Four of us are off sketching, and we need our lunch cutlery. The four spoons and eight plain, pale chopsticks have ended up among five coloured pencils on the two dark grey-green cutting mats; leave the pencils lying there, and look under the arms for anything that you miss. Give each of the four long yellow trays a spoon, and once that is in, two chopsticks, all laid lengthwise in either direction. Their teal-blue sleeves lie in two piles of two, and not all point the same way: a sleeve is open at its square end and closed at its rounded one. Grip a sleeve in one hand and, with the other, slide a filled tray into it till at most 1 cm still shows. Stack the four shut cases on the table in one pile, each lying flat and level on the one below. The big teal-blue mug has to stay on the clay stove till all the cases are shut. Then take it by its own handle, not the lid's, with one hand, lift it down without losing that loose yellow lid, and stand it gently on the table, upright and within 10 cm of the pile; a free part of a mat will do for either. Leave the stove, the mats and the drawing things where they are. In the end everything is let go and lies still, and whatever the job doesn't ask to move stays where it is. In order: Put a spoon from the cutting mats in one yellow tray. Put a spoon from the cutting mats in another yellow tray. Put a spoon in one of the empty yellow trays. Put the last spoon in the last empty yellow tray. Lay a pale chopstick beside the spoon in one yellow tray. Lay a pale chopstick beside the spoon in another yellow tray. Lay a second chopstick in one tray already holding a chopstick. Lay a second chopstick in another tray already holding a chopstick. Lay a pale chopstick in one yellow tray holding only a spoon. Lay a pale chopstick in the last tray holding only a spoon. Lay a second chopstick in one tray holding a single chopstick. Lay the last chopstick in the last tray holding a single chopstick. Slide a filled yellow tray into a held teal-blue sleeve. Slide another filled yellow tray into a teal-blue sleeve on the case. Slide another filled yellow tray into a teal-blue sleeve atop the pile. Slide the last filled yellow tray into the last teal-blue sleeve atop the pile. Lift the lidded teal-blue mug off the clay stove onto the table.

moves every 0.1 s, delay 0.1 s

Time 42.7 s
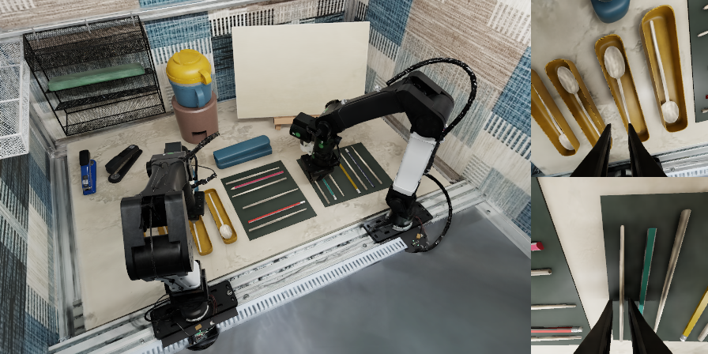C547 R543707438496600507593501537022 L457696390498599514600501501022

R498498500 L540494509501523501500
R498498501 L541495510501523501500
R498499500 L543497509500524501500
L543497510500524501500
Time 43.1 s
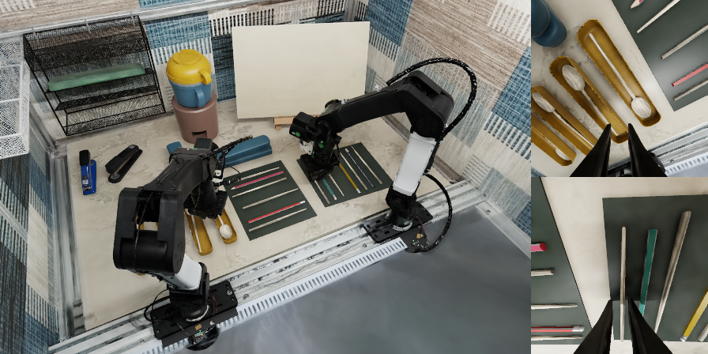C547 R543707438495600507593502537022 L471695392502599514596502474022

L529497509501516501500
L529497509501516501500
L532497509501518500500
L527497508502515500500
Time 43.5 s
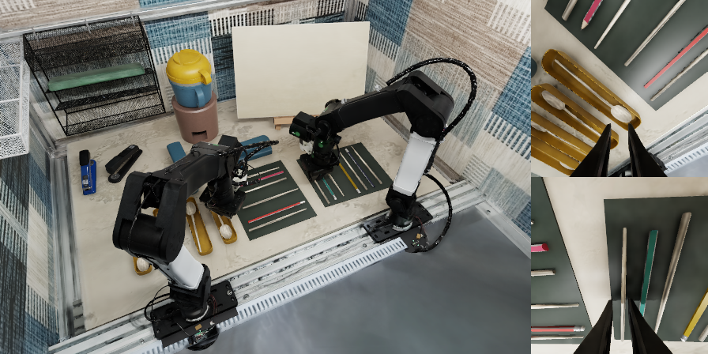C547 R543707438495600507593502537022 L481695395503599512589503455022

L531497508501518500500
L535497508501520500500
L530497508501516499500
L533499507500518499500
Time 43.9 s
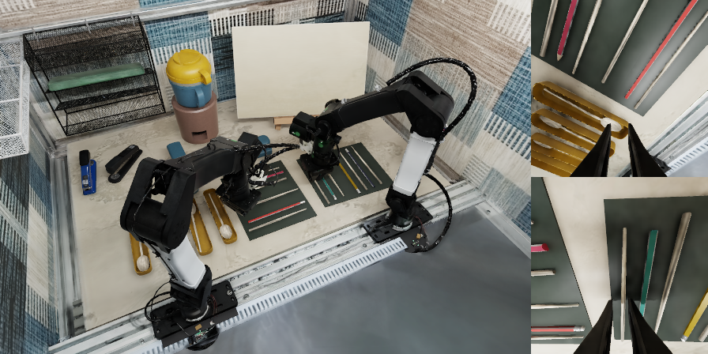C547 R543707438495600507593502537022 L491694397504599512578504437022

L535499507500519499500
L529499507500516499500
L533502506500519499500
L533504506500519499500
